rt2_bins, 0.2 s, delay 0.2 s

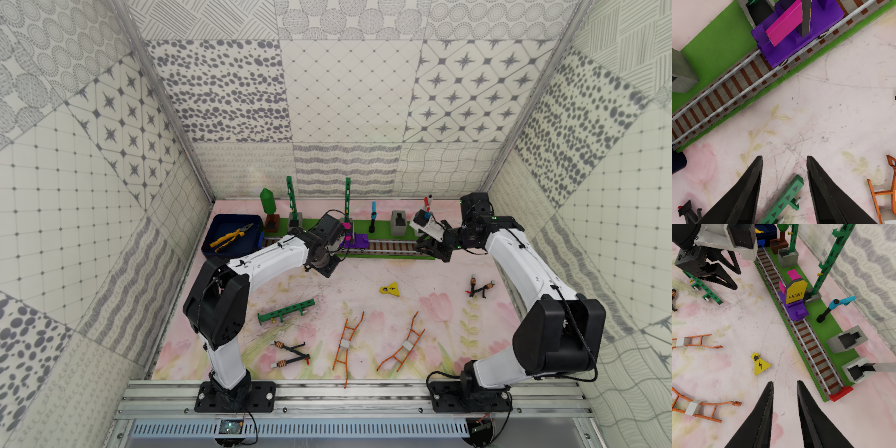R 348 -199 209, 35 60 -72, 90 -43 8, 26. L 348 82 109, 38 -9 -92, -55 -82 -15, 46. Camera -135 44 878, 64 0 -76, 0 -100 0

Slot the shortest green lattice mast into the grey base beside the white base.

0 128 128 128 128 128 128 184 112 143 123 137 143 108 126
